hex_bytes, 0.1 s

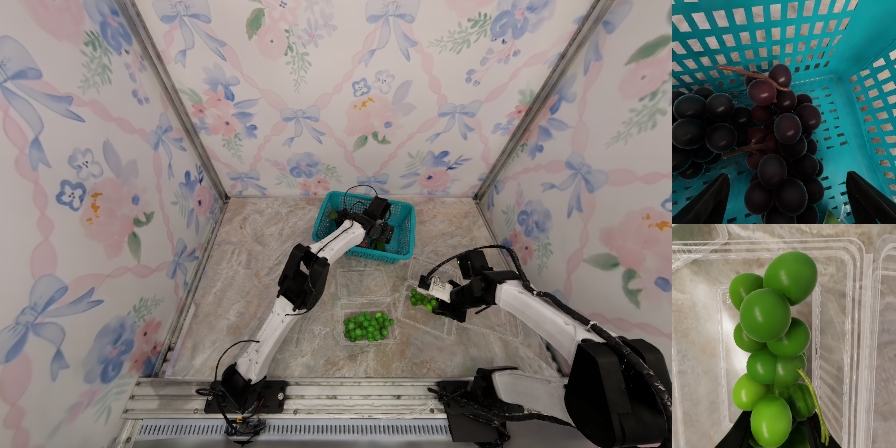R 316 743 273, -30 95 13, 44 2 90, 28. L 163 743 567, 35 78 52, 89 -9 -45, 82. Camera 797, 0 78 63, 100 0 0

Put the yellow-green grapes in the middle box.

7EB7FF821800800800BDB7DD7FE830800800800226
